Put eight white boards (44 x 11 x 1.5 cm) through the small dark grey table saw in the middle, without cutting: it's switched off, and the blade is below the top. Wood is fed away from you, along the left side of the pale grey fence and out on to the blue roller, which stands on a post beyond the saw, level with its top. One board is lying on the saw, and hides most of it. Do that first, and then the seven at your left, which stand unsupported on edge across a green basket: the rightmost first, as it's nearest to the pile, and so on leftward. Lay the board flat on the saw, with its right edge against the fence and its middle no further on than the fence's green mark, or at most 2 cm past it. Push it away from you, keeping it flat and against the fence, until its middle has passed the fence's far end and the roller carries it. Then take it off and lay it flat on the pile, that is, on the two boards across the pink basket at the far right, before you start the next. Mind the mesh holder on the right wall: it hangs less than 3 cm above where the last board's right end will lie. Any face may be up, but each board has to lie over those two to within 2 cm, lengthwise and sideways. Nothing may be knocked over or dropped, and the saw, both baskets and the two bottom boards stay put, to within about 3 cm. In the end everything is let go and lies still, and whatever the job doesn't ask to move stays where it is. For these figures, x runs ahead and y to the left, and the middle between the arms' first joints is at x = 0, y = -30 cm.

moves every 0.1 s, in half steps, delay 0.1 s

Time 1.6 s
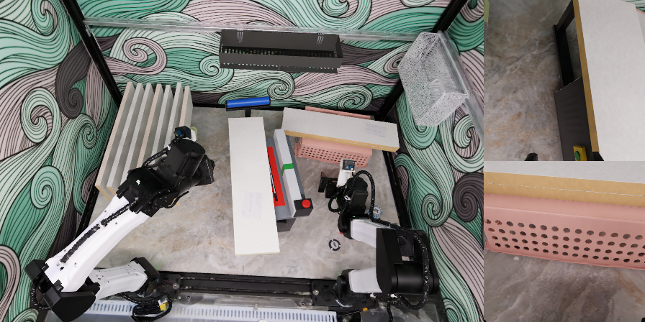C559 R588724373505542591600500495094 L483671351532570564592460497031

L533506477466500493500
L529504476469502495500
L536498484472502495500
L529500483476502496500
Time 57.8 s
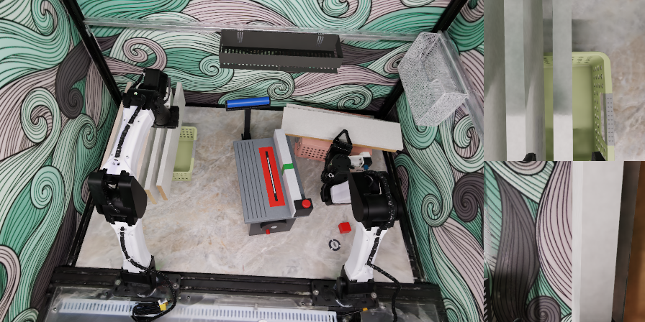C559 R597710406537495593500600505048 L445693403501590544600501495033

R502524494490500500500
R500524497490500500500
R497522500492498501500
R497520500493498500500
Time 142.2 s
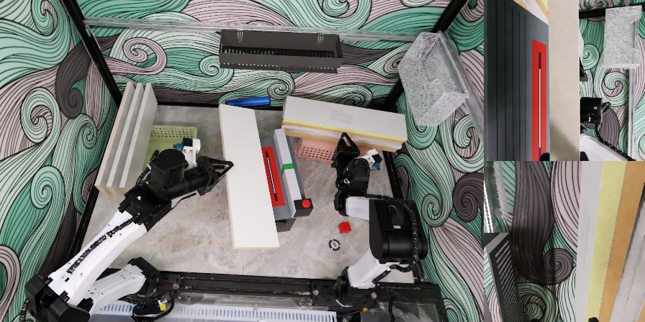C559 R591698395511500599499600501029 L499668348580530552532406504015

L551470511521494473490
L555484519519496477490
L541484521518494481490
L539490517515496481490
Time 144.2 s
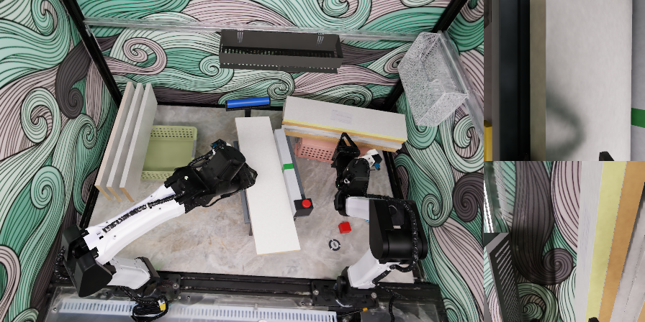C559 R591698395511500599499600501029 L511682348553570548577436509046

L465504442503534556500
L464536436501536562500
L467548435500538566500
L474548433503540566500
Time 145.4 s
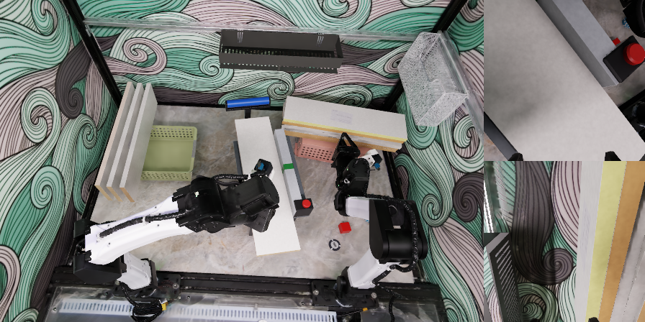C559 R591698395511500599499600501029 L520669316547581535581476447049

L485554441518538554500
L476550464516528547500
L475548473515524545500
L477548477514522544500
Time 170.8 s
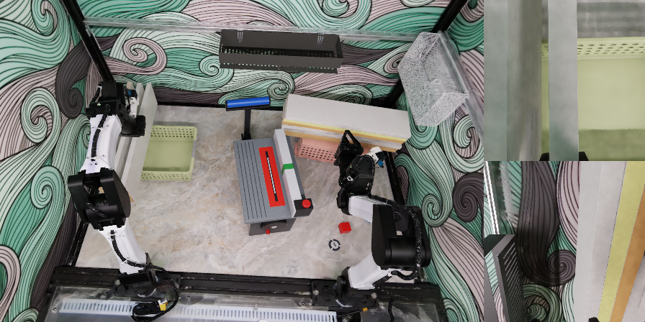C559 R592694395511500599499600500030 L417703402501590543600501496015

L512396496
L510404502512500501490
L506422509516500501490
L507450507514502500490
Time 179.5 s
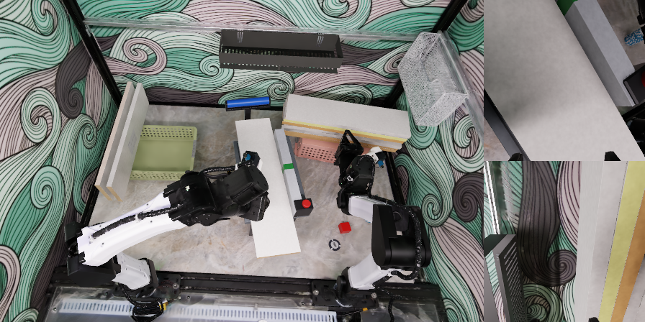C559 R592694395511500599499600500030 L517669321549579536584468457049

L490556442517540563500
L495552445520540558500
L498546447521538554500
L490544469518526547500
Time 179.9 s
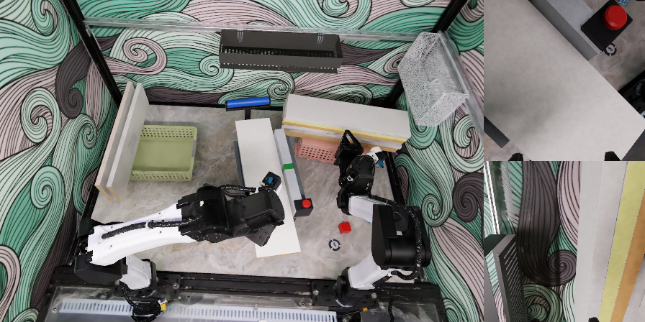C559 R592694395511500599499600500030 L521670309545583532576483437049

L490542476518524544500
L489542480519522543500
L492542477517522541500
L489544485516518540500
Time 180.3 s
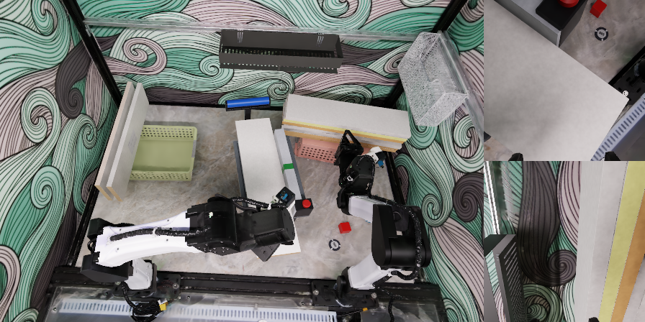C559 R592694395511500599499600500030 L524670301544585530567491426049

L486544492515514537500
L485544497515512537500
L486542495516512536500
L486542495515512535500
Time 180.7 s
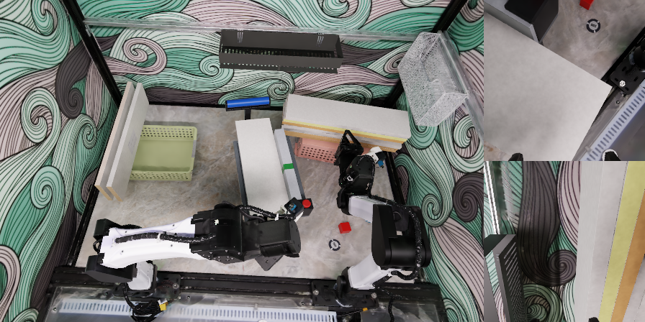C559 R592694395511500599499600500030 L526670297544585529561495421049

L485544497515510535500
L487544498515510535500
L487542498515510535500
L485544504516506533500
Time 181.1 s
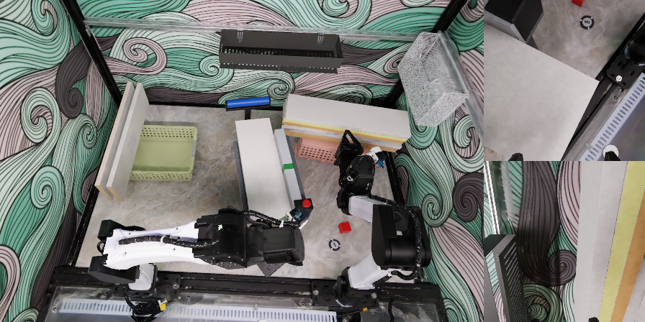C559 R592694395511500599499600500030 L527670294544586528557498418049

L482544509514504532500
L479544512513502531500
L478544514513500531500
L480544515513500531500
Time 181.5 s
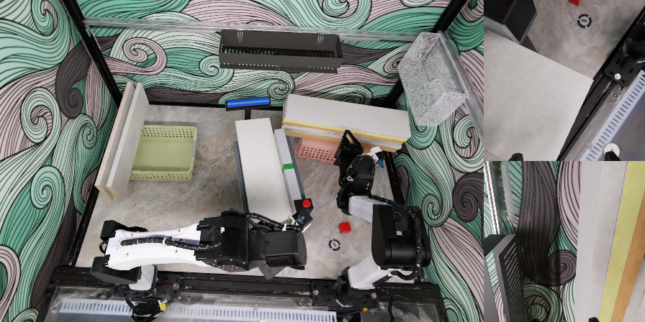C559 R592694395511500599499600500030 L527670293543586528555499416049

L480544515513500531500
L480538511511500527500
L481524506508500520500
L482510505504500512500
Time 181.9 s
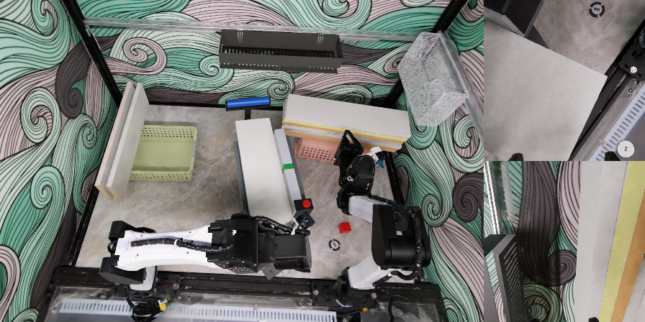C559 R592694395511500599499600500030 L527675295535588532555508417049

L488502504501500506500
L494502501
hold
hold
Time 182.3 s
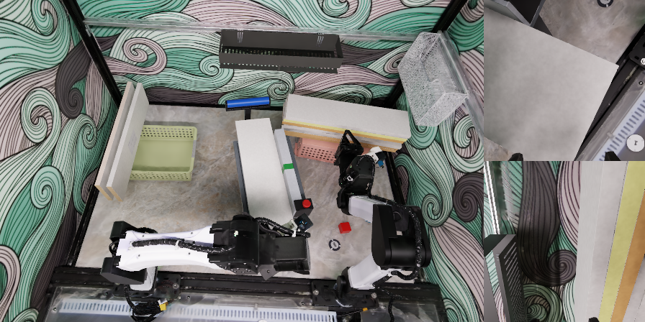C559 R592694395511500599499600500030 L525675295531589533554512417049

hold
L506514495505516503500
L511526491513530506500
L510542485516542511500
L509540480518548510500
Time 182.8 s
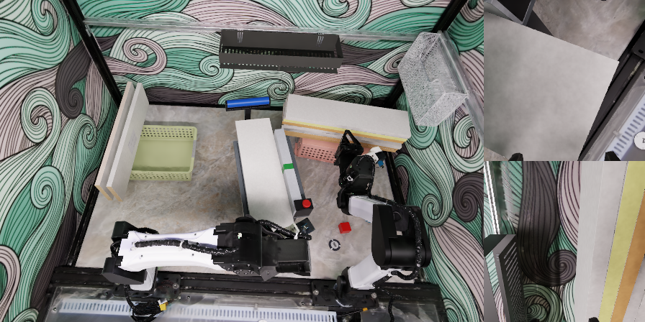C559 R592694395511500599499600500030 L525680295529590533547517413049

R484498499500484500522 L507530490515546506500
R468496497498466499522 L505524503515542503500
R456492494498452499512 L502510521508528499500
R449488489498444499500 L501500530505516496500
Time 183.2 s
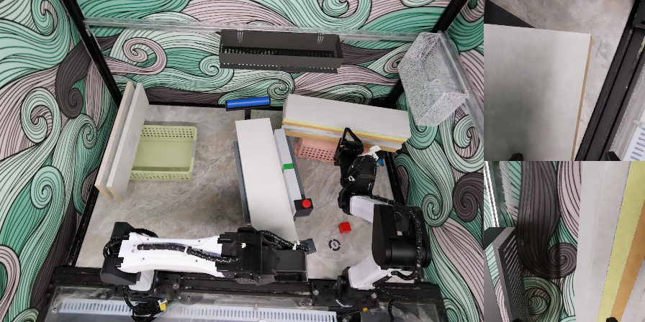C559 R591694395504499600499600501051 L524687293529590533525526407049

R440486488498438499500 L501496537501508496500
R435486489497436498500 L499494536498506496500
R429482490497436498500 L498490535496506495500
R428482488498436499500 L496488544498504496500
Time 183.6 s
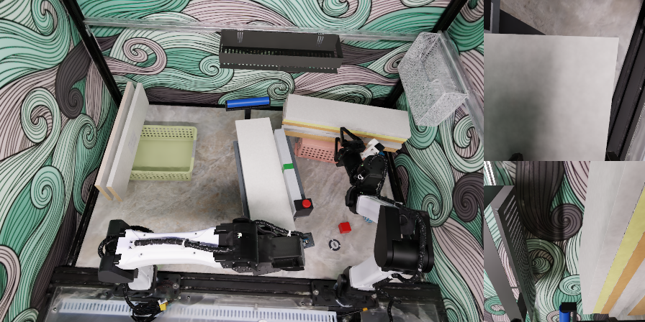C559 R585691394478499598499600501052 L524687299530589533521527406049

R426486490497438498500 L493486559
R428490491496438499500 L495486567501504496500
R426500497494440498500 L494484571502504494500
R426512502491440499500 L496484573503504492500
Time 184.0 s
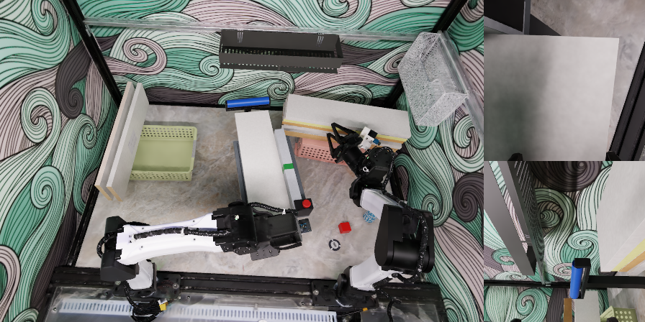C559 R575685394451496587499600504052 L523687307529590531521526406050

R426522505488440499500 L497486571503504492500
R423522505488440499500 L497486571503504492500
R419522504491440499500 L500486570503504492500
R414522504491440499500 L503486573503504492500
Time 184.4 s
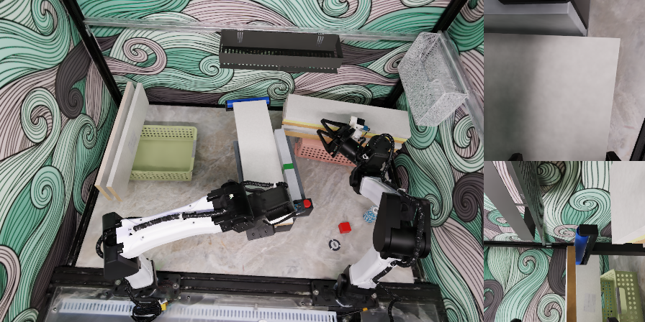C559 R566684396429497571499600503052 L521687319529590531521526406050

R414524504491440499500 L506486572503504492500
R416524505491442499500 L512486574504504491500
R416526505491444499508 L513486575504504491500
R416528505490448498508 L513488575504504491500
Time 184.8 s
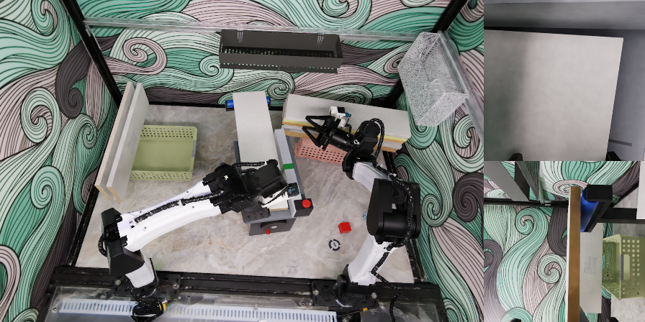C559 R554684399412497548499600503053 L518687329528591531521526406050

R416530502488454499505 L514488578504504491500
R417530500488460499500 L513488580504504491500
R417530500488460499500 L513488580504502491500
R417526503487458498500 L510488580504502491500
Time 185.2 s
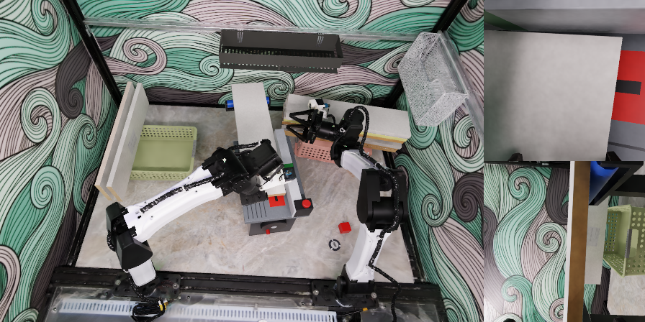C559 R540684400404498527499600504060 L517686340529591531521526406050

R424524508488462499500 L510488570504502491500
R431524508488468499500 L508490562503500492500
R445528505487478498488 L507482539503500492500
R455528505484488499488 L508476520502500494500
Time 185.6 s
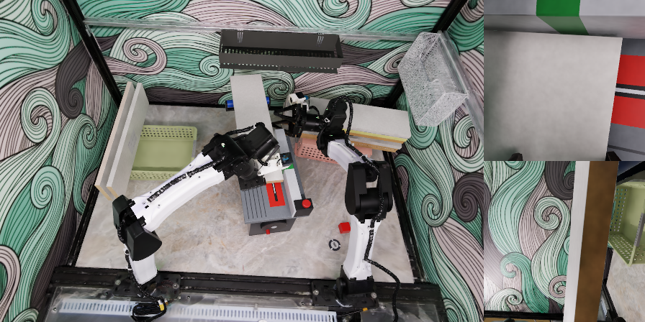C559 R528684402400498509498600506057 L517686350529590531522526406050

R473526503485494497493 L507464500502500494500
R485526504487496498500 L507456490502500494500
R491528506488498499500 L506458485502500494500
R494528505488498499500 L504470481
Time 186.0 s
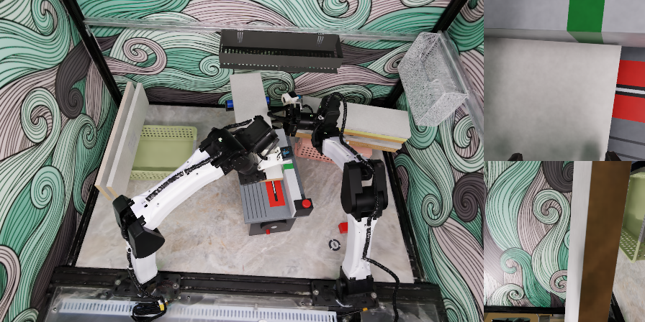C559 R525684401400498506498600504048 L517680351530589534522528407050

R494526505488498499500 L505480479
R494526505491498499500 L507484480
R495522504491498499500 L507486483
R494514501493500500500 L509490484
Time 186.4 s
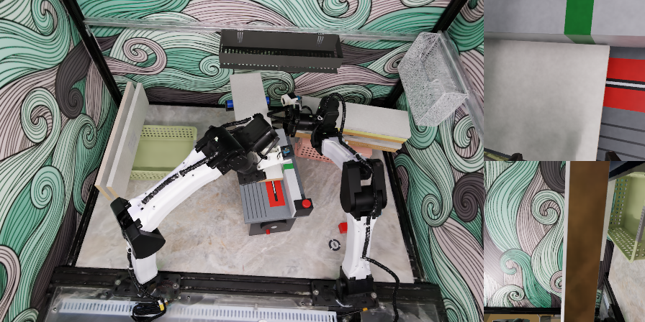C559 R524686402400499506499600501048 L516676349531589535521529407050

R496504499 L508490486
L509488487
L508492489
L509498491
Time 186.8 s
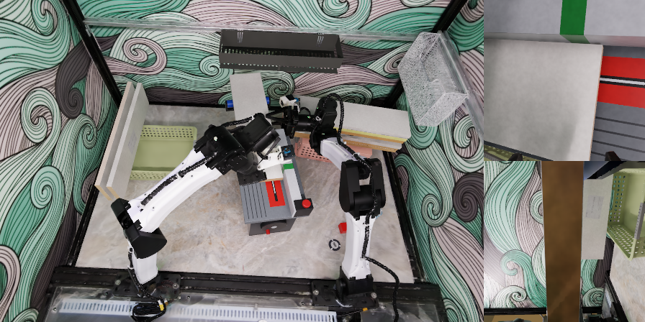C559 R524688402400499505499600498048 L516674347531589534521529407050

L509502494
L511502495
L511502495496500495500
L512502496496500495500
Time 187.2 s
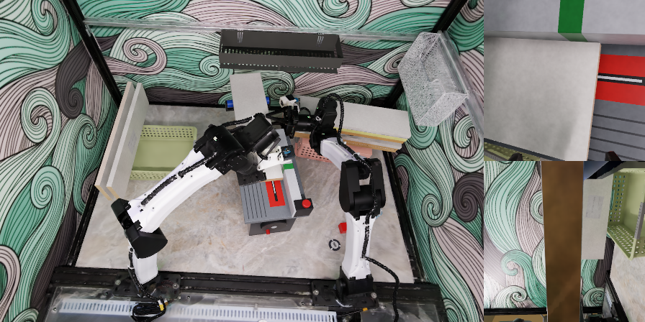C559 R524687402400499505499600498048 L516674347530589534521529407050

L511502495
L509500497
L508500499
L507500500
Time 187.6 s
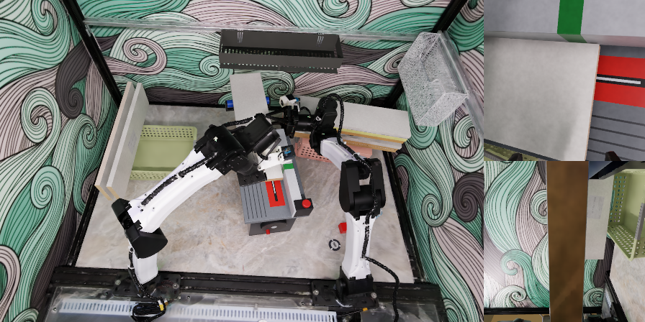C559 R524687402400499505499600499048 L516674347530589534522528407050

L507500500
hold
hold
hold
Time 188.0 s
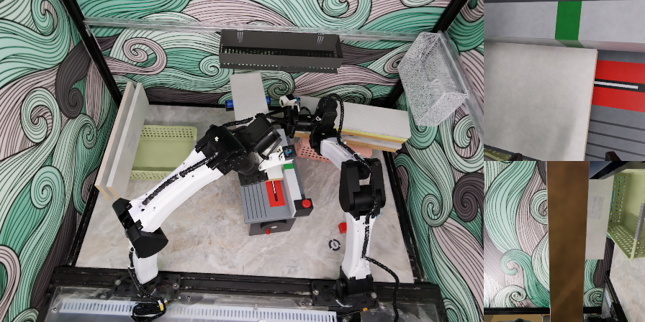C559 R524687402400499505499600499048 L517674347531589533522527406050

hold
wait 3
R503500500500500500460
R502500501500500500460
R500500500500500500472
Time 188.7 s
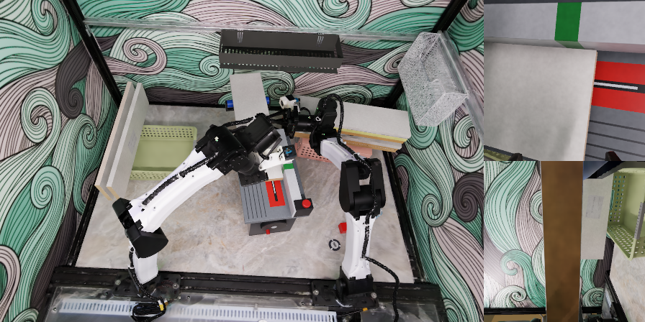C559 R524688402400499505499600499022 L517674347532589533522527406050

R500498500501498498485
R500500500501500498485
R500500500500500500485
R498478499
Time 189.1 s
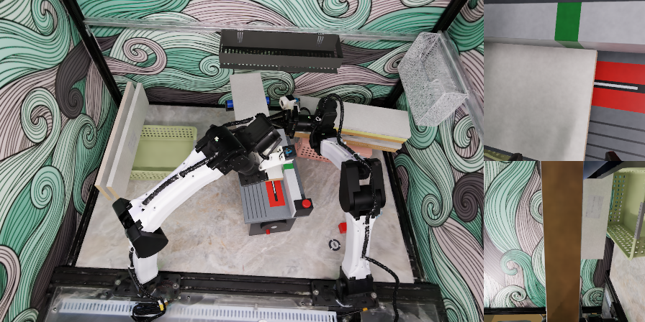C559 R524688402400499505499600499015 L517674347532589533522527406050

R498456499
R496446499
R494434498
R494434498
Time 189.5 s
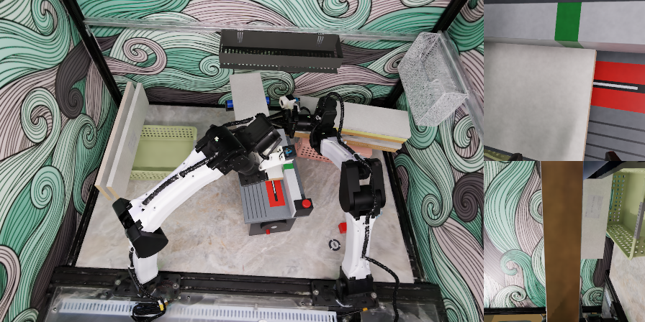C559 R523687402400499505499600498015 L517674347532589533522527406050

R493438495
R495440494506502502490
R495440494509502501490
R495440494509502501490
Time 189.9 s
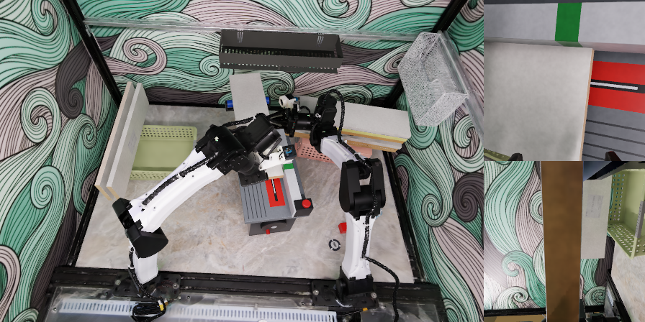C559 R523687403400500505500600496015 L517674347532589533522527406050

R495440494506502502490
R495442494508502503490
R497446493512500504490
R500452493516498501490
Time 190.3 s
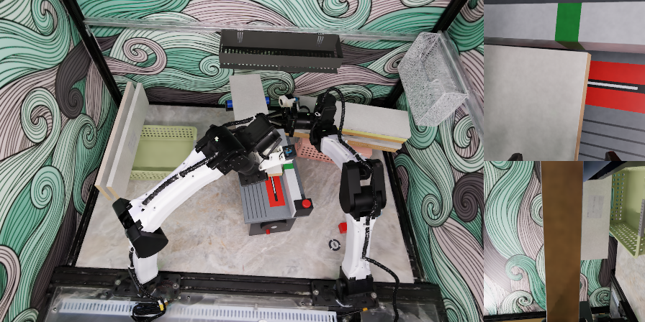C559 R523685403400501507500600491015 L517674347532589533522527406050

R503458495519498501490
R503466495518498503490
R503482495513498502490
R502498497509498501490
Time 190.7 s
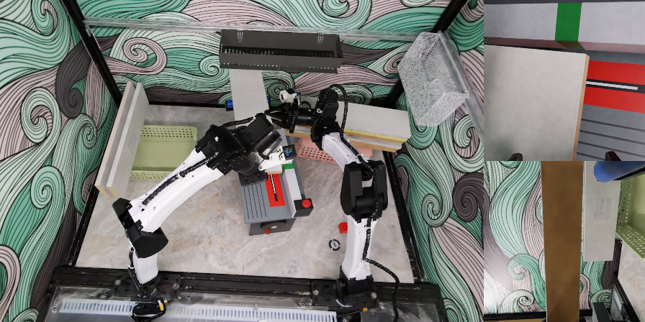C559 R522679402400499507499600496015 L517674347532589533522527406050

R503508500
R500510500
R502512501
R500512503
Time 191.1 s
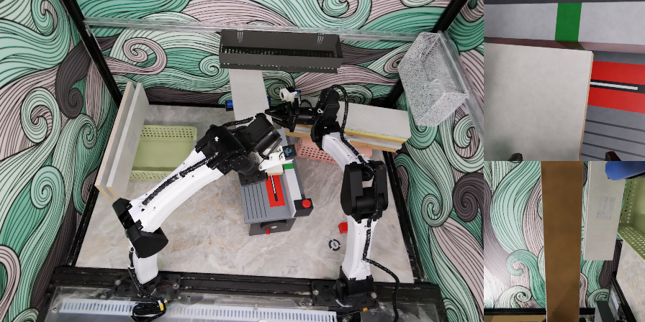C559 R522678402400499505499600500015 L517674347532589533522527406050

R500514503
R500514503
R500514503
R500514503
R499514502
R503514524497518500490 L487500508501494498482
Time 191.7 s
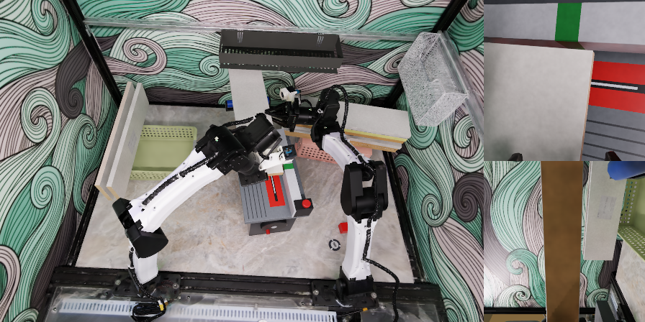C559 R522678402400499505499600501015 L517674347532589533522527406050

R508514545499534502490 L474502516501490496482
R514506561500550503490 L456506525499484494490
R518492569505558503490 L441502529500478493500
R529474564509562504490 L429492536501474488500
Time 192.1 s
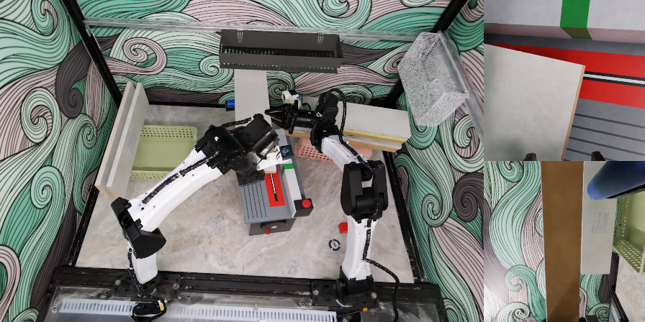C559 R523683406402500518499600497015 L514677349529590533525526407033

R538454554517564504490 L427490535502474487500
R547436538521564505490 L423494537500472486500
R552428527524562504490 L422500536500472486500
R543428518525548506490 L444498524499478487500
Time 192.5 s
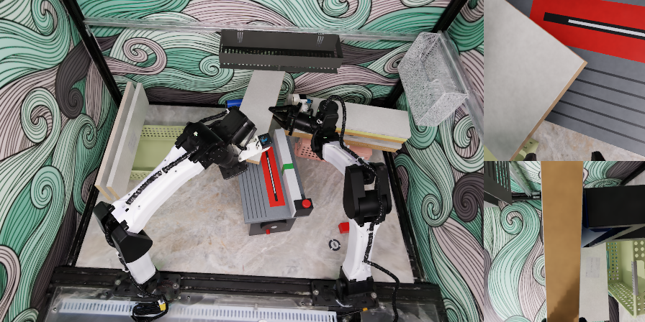C559 R528687413411502546499600494015 L502678355526589537539525411033

R546426515525544506490 L444498524499480487500
R548428512525544506490 L442498528500478486500
R544428506525540506490 L442502523499480487500
R551420507525542506490 L432500528499476487500
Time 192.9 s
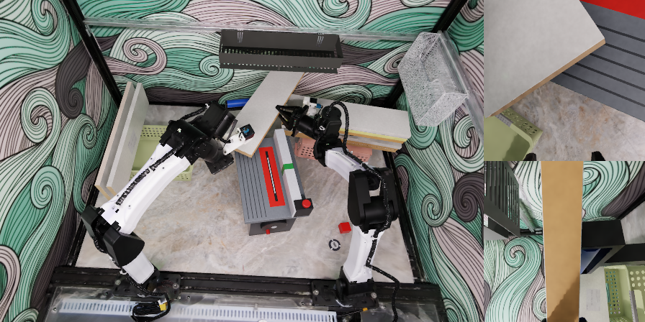C559 R535687415423503564499600494015 L492679361524589539550523416033

R558418508527544507490 L433500529500476486500
R556416507527542507490 L435502527499476487500
R563414507526542508490 L429504528501476488500
R570414508526542508490 L431502530501476488500
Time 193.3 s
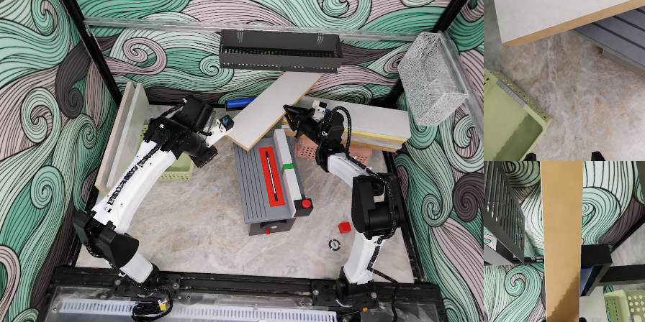C559 R541687416436504577499600494015 L480681367522589541561520424033

R571412506528540509490 L430504527501476488500
R583412504526540511490 L429502528501474488500
R593410504528542512490 L429504528501474488500
R597412501529542511490 L429504528501474488500
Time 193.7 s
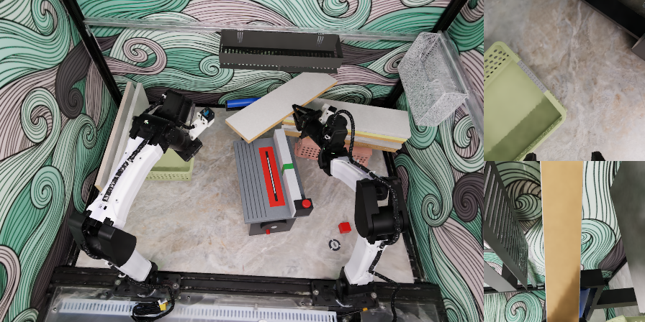C559 R550687417451505587498600493015 L468682373518588543572518433033

R600410497529542511490 L427506532499474487500
R599406491532542510490 L427510532499474487500
R598404485532540510490 L428516533498474489500
R599404481535540510490 L430520537496474488500
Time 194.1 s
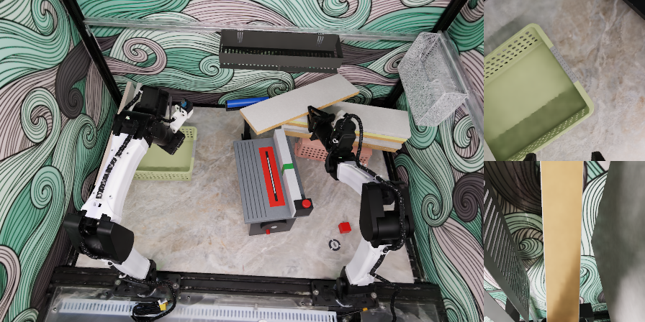C559 R564689417469507595496599491015 L455682379515587546582516445033

R601404478536540508490 L429522538496474488500
R598406475537540506490 L431518540496474488500
R594410473535542505490 L430510541501472488500
R591412471537544504490 L429504543502472490500
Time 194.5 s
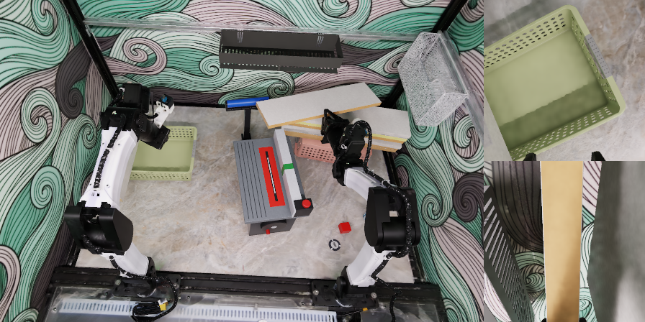C559 R578689414487507599493599492015 L442687384511589545589511457033

R585412469538542502490 L432504538502474490500
R578426469536542501490 L431506540501474488500
R571440469533544498490 L428508540501474488500
R559444471531540497490 L435508537501476488500
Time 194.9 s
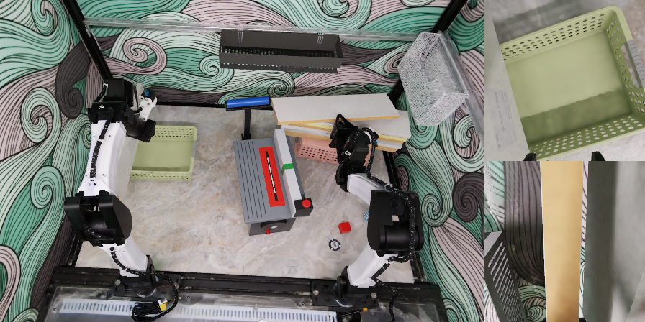C559 R589692410506507600493600493015 L430689391507589545595508470033

R546456473528538495490 L435508533500476490500
R535460478526536494490 L442508530501476491500
R527470482523534494490 L446506528501478491500
R518470488522526496490 L460506519501484491500
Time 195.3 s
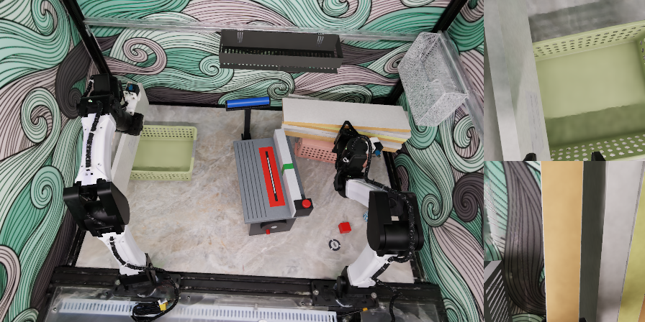C559 R595695406523506597496600494015 L419691397503589546598506481033

R515478493521520498490 L467504516500486493500
R513484499519518497490 L474502513500488493500
R510488500517514497490 L475502514500488493500
R507488500517512497490 L477506508500490493500
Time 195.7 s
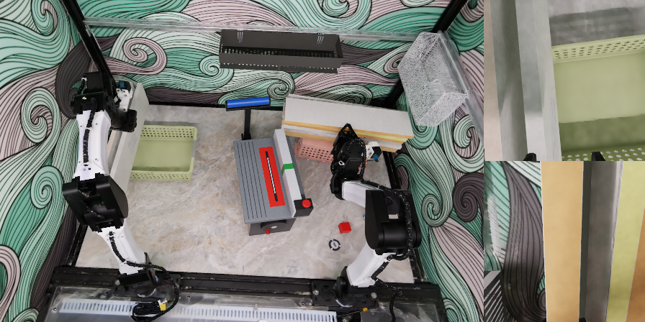C559 R597697405530505595498600495015 L414691400502588547599505488033

R507490500516512499490 L478508504497490493500
R507494500513512499490 L481506503497490493500
R507498500513512499490 L481504506499492494500
R507502500510512500490 L482506505499492494500
